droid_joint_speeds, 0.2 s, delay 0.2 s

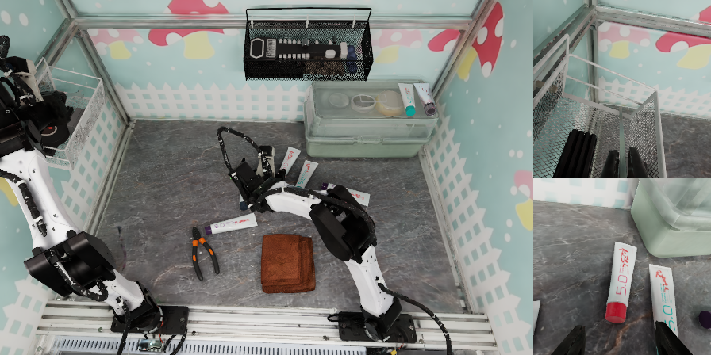R joints 47 125 88 -18 53 34, 439 -24 100, 82 -28 -49, -19 -96 22, 54. L joints 35 91 109 -43 32 6, 407 494 430, 93 5 -37, 11 -98 14, 3. Camera -167 -17 970, 56 2 -83, 3 -100 0

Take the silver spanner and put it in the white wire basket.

[-0.03, 0.19, 0.30, -0.25, -0.05, 0.26, 0.43, 0.03, 0.01, 0.02, -0.07, 0.02, 0.02, 1.00]
